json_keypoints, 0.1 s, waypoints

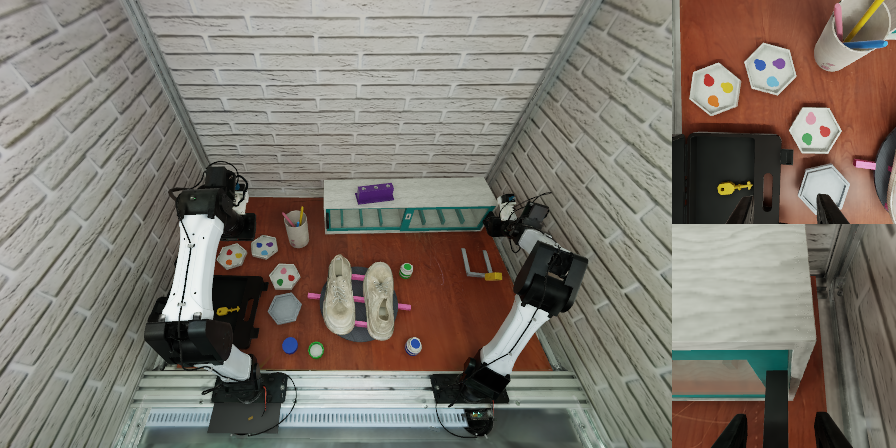R 523 -516 97, 79 3 -61, 3 -100 -1, 39. L 332 318 280, 40 0 -92, 1 -100 0, 38. Camera -117 65 879, 63 0 -78, 0 -100 0
{"right": {"points": [428.5, -519.6, 170.7, 522.3, -486.3, 97.5, 524.3, -545.0, 96.9]}, "left": {"points": [283.5, 317.6, 390.0, 331.8, 289.2, 280.0, 331.3, 346.9, 280.0]}}

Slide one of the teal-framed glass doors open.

{"right": {"points": [435.3, -518.9, 172.1, 531.4, -486.8, 101.5, 533.0, -545.1, 101.4]}, "left": {"points": [282.0, 317.4, 389.3, 331.2, 288.9, 279.7, 330.8, 347.2, 279.9]}}
